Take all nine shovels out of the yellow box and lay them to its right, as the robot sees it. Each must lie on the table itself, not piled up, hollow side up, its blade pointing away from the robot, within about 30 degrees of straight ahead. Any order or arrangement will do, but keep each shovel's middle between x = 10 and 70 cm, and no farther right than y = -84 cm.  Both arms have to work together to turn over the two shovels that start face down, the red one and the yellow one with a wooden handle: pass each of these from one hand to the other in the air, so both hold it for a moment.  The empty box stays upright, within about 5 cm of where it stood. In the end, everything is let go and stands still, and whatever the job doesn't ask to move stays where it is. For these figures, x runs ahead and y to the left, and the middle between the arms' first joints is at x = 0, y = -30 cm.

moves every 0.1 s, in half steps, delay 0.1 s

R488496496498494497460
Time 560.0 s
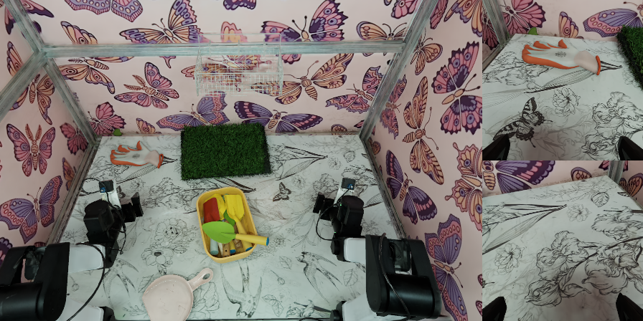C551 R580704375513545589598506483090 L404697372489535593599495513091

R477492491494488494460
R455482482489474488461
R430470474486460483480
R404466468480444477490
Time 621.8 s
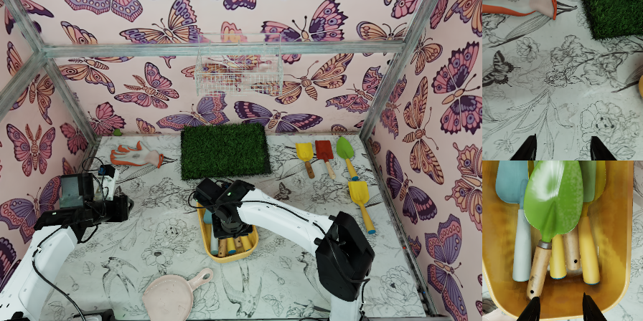C551 R497697340499598520598497518035 L415681356515576564599486493045

R502494499
R502494499
R500494500
hold
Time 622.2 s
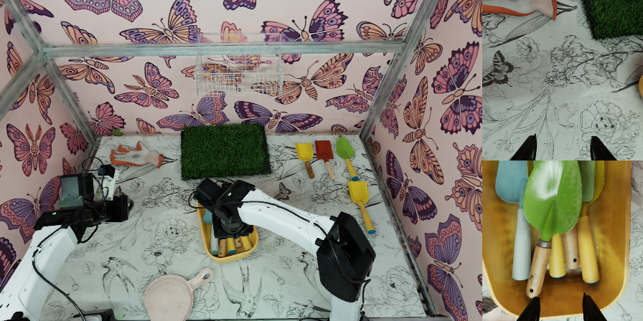C551 R497696339499598520598497518035 L415681356515576564599486493045

hold
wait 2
R492508506506506501500
R485520510510512501500
R474538515520522501500
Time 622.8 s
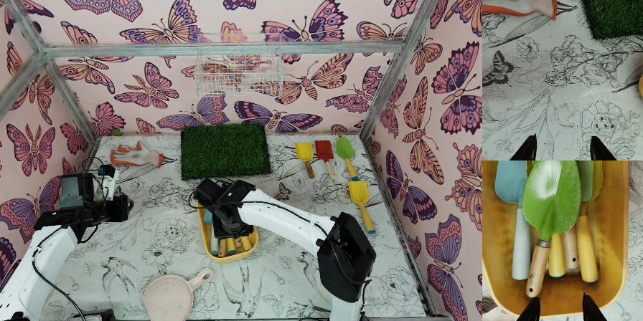C551 R497696339500598521599497517035 L415681356515576564599486493045

R467556522524530501500
R467562527527534501500
R469564530526536499500
R477562527519528499500
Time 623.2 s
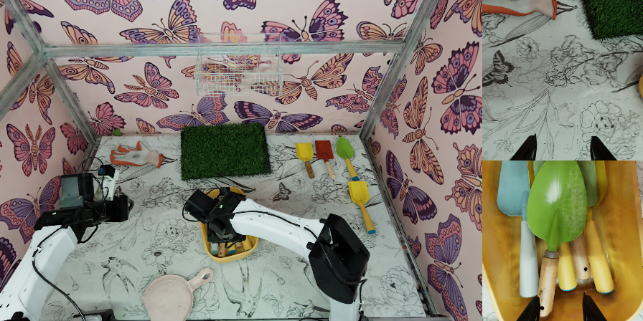C551 R493702340503595532600496503035 L415681356515576564599486493045

R482556524514520500500
R491558518507514500500
R493562512504508499500
R496560508
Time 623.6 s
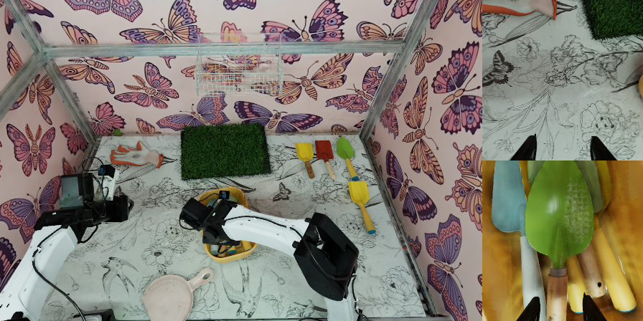C551 R491707342504593537600497496035 L415681356515576564599486493045

R496558505
R494544506
R494534506
R496528505
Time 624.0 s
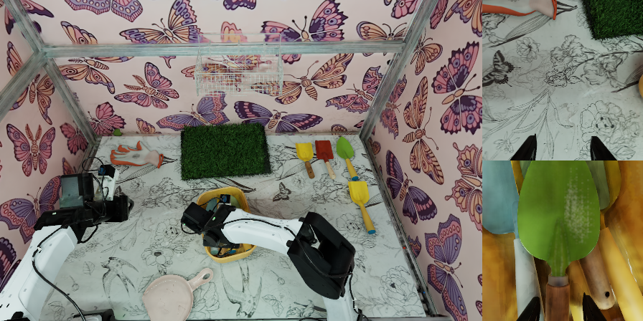C551 R491711342504593537600498495035 L415681356515576564599486493045

R499528503
R501528502
R503524501
R503514501
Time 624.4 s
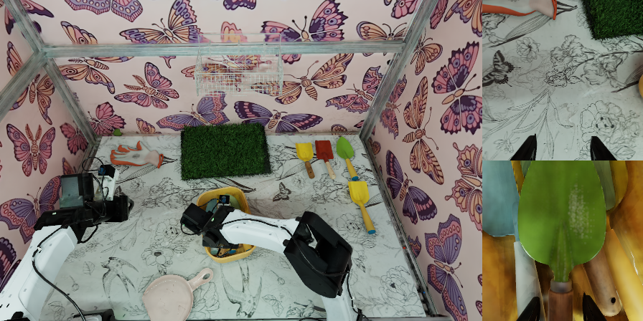C551 R490714343505593538600497494035 L415681356515576564599486493045

R500504500
hold
hold
hold
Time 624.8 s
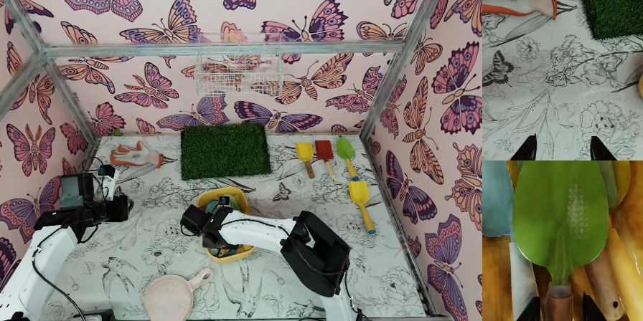C551 R490715343506592538600496494035 L415681356515576564599486493045

R500500500500500500465
R502502499500500500465
R502502499499500498480
R502502499499500498480
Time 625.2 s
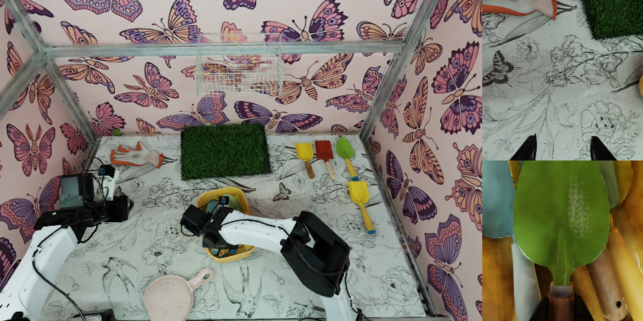C551 R490715343506592538600496494020 L415681356515576564599486493045

R502500499499500498480
hold
R500482500
R500464500
R498428501
R495398503
R500380507
R508376509
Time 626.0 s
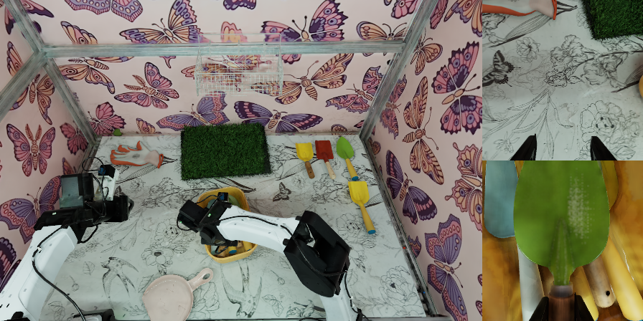C551 R490708343507593537600494494020 L415681356515576564599486493045

R538392535503498505490
R563408562503498505490
R591436598504496507490
R601456623506494508490
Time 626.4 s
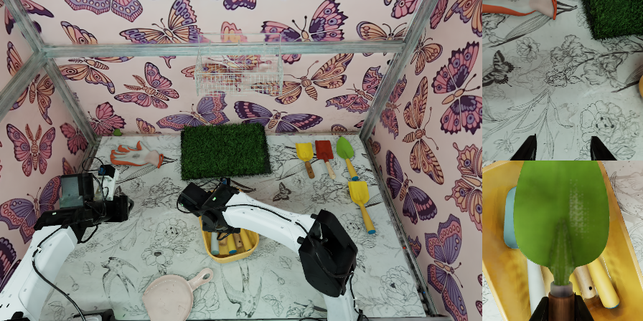C551 R494697349508592537600495493020 L415681356515576564599486493045

R596470631507488510490
R590480632508482512490
R581484633509478513490
R579490637511478512490
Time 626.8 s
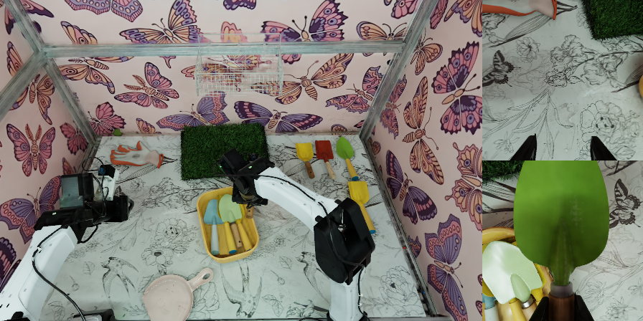C551 R514695370508593537599495490021 L415681356515576564599486493045

R573494643511478512490
R570494648513478513490
R571490650513478513490
R573488650516478513490
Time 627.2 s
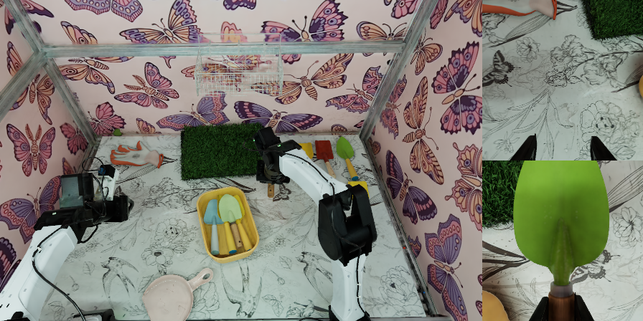C551 R531699391505593537600498493021 L415681356515576564599486493045

R569496639513478513490
R561506625512478511490
R542526592501480509490
R526544564492484506490
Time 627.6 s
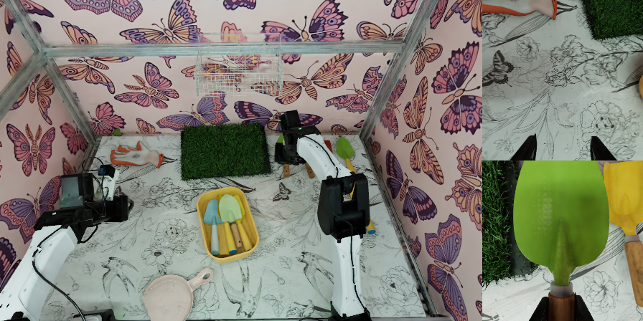C551 R545703412501592540600501496021 L415681356515576564599486493045

R507554532486486504490
R497558509483488504490
R492546498487490506490
R493530504494492506490
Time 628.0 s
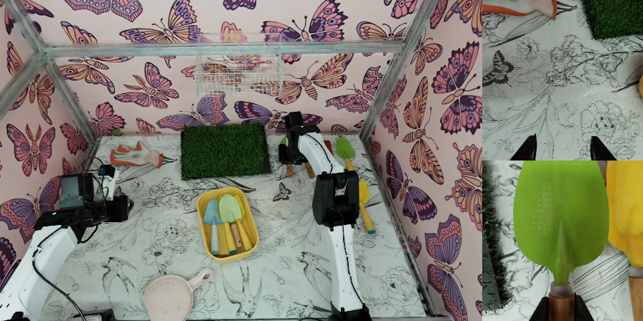C551 R549715417501595531600499499021 L415681356515576564599486493045

R492514510503494508490
R493508514507496507490
R494502516507496507490
R495500511504496507490
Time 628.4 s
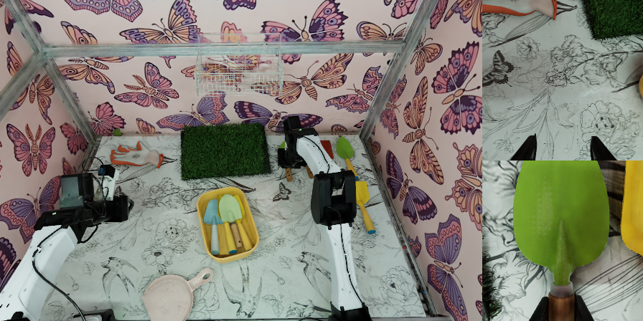C551 R549720417500596529600500500021 L415681356515576564599486493045

R496498505502496506490
R496498505502496506490
R496498505502496506490
R496498505502496506490
R493498504502496506490
R493498504503496505490
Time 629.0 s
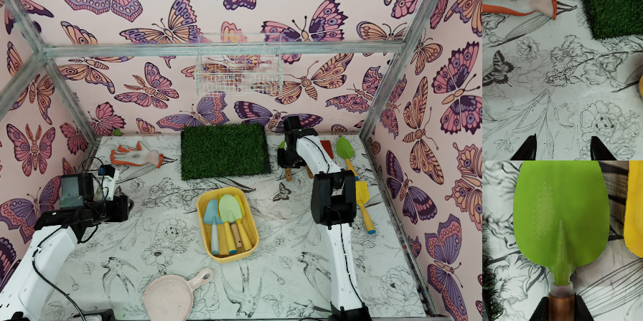C551 R548720417499595530600501501021 L415681356515576564599486493045

R496498505
R499498503
hold
R502498496
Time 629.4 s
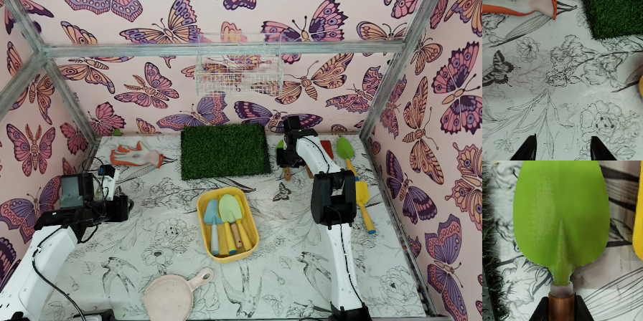C551 R547720418497595532600502503021 L415681356515576564599486493045

R504498495
R504498495
R504498495497500499514
R503498493497500499512
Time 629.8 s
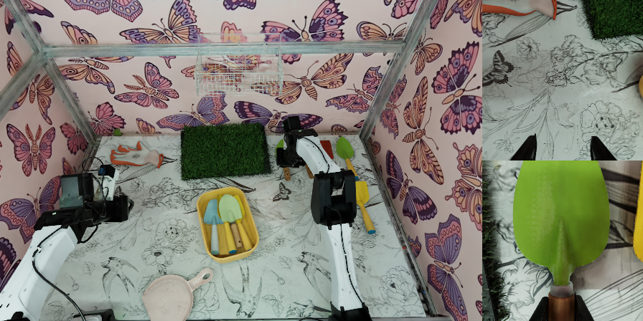C551 R547720419497595532600503503021 L415681356515576564599486493045

R503498493497500499511
R503494501
R502490506
R501488509
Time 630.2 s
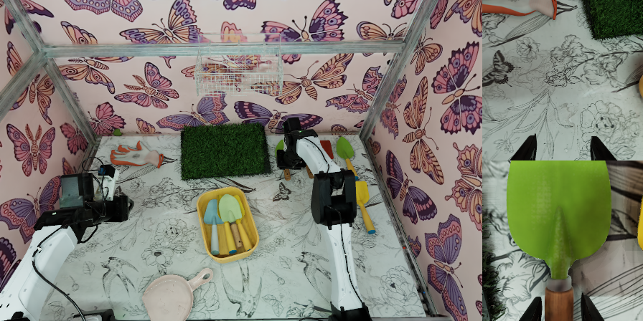C551 R547721417497596529600502503032 L415681356515576564599486493045

R499472510
R498456508
R498422508513502501500
R498402504518502502500
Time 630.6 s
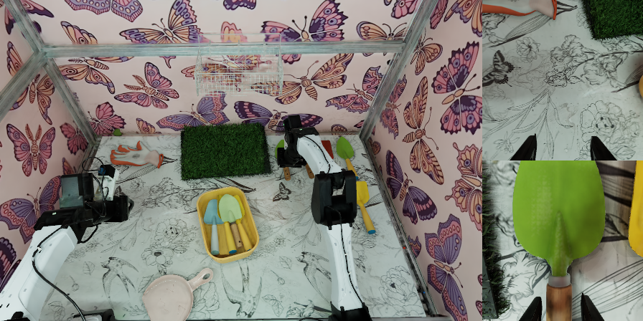C551 R547718418497595530600502503032 L415681356515576564599486493045

R482384481521500503500
R465370466527498504500
R436386437517492501500
R405410419505486497500
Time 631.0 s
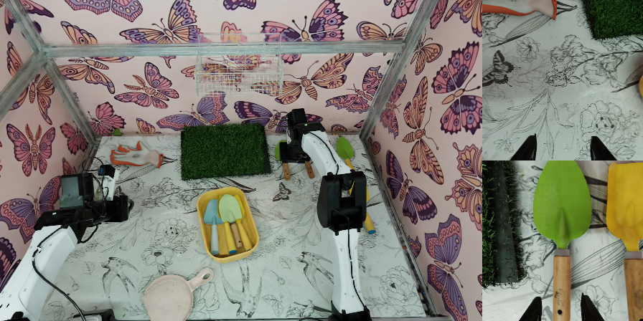C551 R547704412496593536600503504032 L415681356515576564599486493045

R386444400494482494500
R387474381483482492500
R398490368479486490500
R407486367481488489500
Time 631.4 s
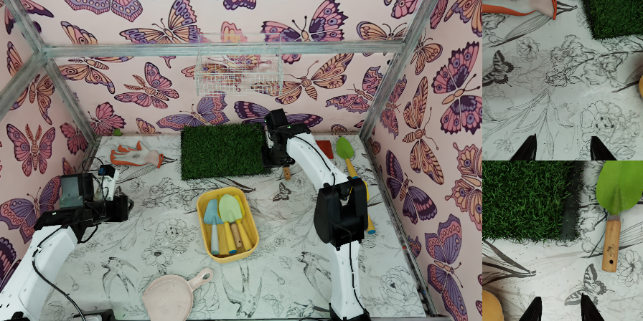C551 R528695397492594533599502517032 L415681356515576564599486493045

R412488374483490489500
R414490377483492489500
R428502392486496490500
R440510403489498491500
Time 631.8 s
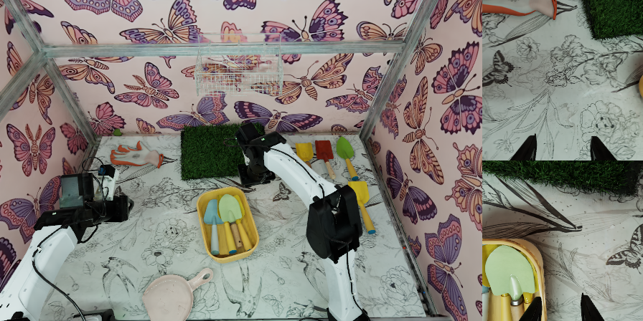C551 R511694378493597522596500527032 L415681356515576564599486493045

R457514421493502493500
R464510438497504495500
R475502459501504497500
R481498472
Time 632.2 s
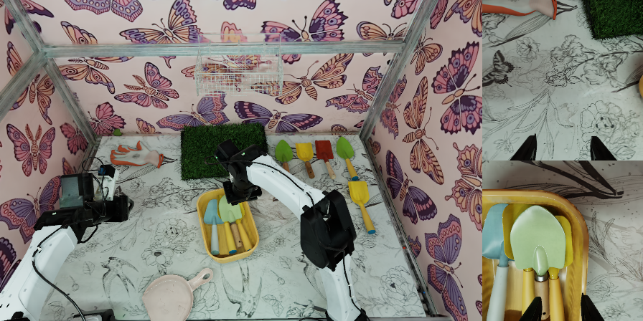C551 R502698365496599516595499531032 L415681356515576564599486493045

R490494485503504498500
R496490493504504499500
R498488497506504498500
R499488498506504498500
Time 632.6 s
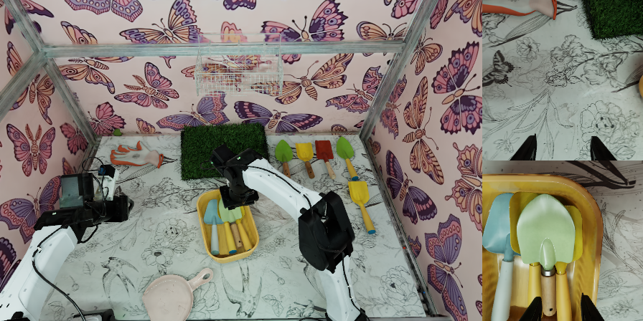C551 R501699362497599514595499530032 L415681356515576564599486493045

R499488498506502498500
R499488498
R498488497
R499492498
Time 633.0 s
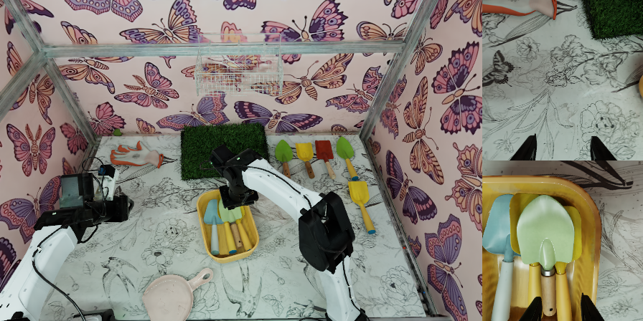C551 R500698362497599516595498530032 L415681356515576564599486493045

hold
hold
R500504500
hold
